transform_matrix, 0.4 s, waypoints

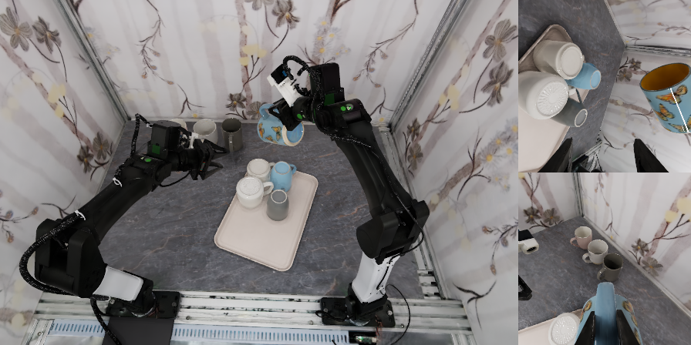R 445 -55 374, 55 67 -50, 79 -61 5, 18. L 361 95 248, 43 -76 -49, 29 -40 87, 54. Camera -142 -36 921, 56 2 -83, 4 -100 0
right matrix: 0.267 0.793 0.547 0.445 0.426 -0.606 0.672 -0.055 0.865 0.054 -0.499 0.374; gripper: 0.018
left matrix: 0.854 0.292 0.431 0.361 0.519 -0.400 -0.756 0.095 -0.048 0.869 -0.493 0.248; gripper: 0.054

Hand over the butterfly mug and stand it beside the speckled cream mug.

right matrix: -0.351 0.784 0.512 0.404 0.442 -0.344 0.829 -0.021 0.826 0.517 -0.226 0.429; gripper: 0.000
left matrix: 0.851 0.454 0.266 0.294 0.399 -0.228 -0.888 0.080 -0.342 0.862 -0.374 0.289
